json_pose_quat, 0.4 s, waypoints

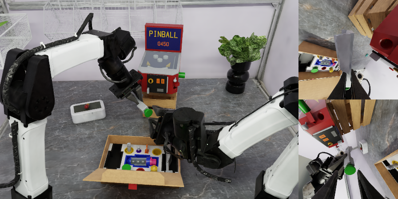R 252 -17 182, 89 45 -11, -25 28 -93, 46. L 322 31 184, 7 -46 -89, 47 -77 43, 8. Camera -357 22 678, 81 -3 -58, -4 -100 0
{"right": {"position": [0.252, -0.017, 0.182], "rotation": [0.623, -0.551, 0.501, -0.239], "gripper": 0.046}, "left": {"position": [0.322, 0.031, 0.184], "rotation": [0.237, 0.941, 0.242, -0.025], "gripper": 0.008}}

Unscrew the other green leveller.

{"right": {"position": [0.263, -0.006, 0.176], "rotation": [0.623, -0.557, 0.499, -0.228]}, "left": {"gripper": 0.000}}
